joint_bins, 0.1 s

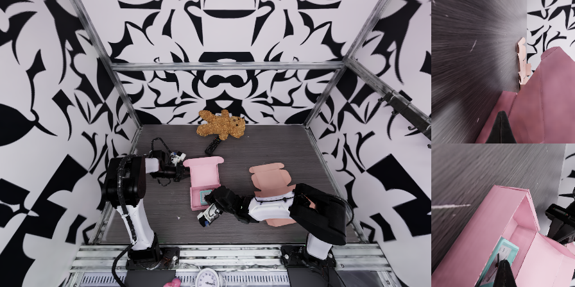R joints 63 108 48 21 5 -86, 230 100 42, 44 64 -63, 36 52 78, 0. L joints 4 116 60 -25 70 0, 352 173 57, 11 -93 -34, -8 -35 93, 0. Camera -48 65 802, 62 -1 -78, -1 -100 0

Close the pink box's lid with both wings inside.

128 128 128 127 128 129 0 128 123 125 126 129 127 0
